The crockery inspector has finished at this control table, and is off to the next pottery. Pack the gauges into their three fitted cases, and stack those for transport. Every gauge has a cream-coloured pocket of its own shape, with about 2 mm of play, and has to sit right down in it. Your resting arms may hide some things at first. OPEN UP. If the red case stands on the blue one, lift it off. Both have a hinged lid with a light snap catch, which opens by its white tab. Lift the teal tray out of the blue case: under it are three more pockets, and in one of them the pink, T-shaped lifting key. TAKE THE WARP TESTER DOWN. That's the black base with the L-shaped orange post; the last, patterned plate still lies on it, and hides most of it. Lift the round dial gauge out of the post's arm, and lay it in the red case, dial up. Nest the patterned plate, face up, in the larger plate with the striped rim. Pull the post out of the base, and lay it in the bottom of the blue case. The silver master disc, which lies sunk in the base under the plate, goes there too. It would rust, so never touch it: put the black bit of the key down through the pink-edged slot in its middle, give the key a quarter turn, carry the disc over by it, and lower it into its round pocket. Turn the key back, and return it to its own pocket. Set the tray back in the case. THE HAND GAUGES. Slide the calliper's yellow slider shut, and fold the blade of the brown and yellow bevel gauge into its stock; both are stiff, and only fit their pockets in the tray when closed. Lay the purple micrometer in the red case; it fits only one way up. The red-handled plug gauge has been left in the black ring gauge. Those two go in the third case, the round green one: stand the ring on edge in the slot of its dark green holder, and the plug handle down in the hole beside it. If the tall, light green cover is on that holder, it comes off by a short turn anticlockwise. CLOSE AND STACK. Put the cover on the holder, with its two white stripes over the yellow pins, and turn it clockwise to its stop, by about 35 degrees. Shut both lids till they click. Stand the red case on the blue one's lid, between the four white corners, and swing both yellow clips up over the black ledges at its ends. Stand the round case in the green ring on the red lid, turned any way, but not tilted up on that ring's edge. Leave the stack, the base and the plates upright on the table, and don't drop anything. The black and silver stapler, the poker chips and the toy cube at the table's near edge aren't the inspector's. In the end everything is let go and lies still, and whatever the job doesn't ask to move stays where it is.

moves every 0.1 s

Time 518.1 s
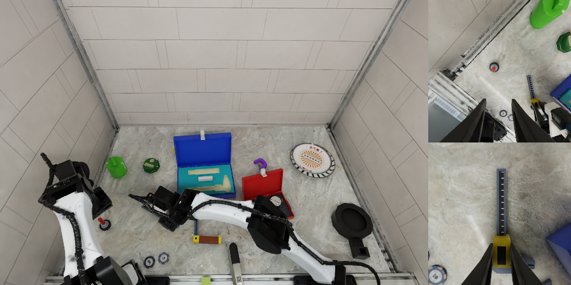C549 R458719338463591519546501589026 L408682329482596522570497572041

R506472498
R512462503500493499500
R516454510501487502500
R524450518502483504500
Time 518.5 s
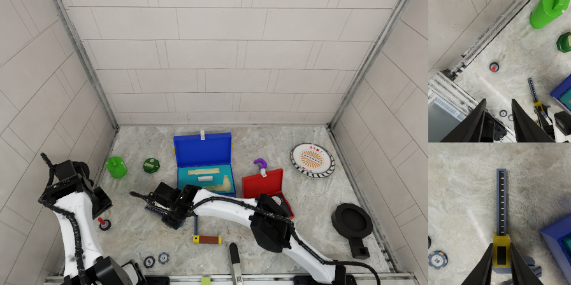C549 R463716339466593515541500591026 L408682329482596522570497572041

R529448523502482506500
R527453520503483506500
R527461517502482506500
R528469514502482504500
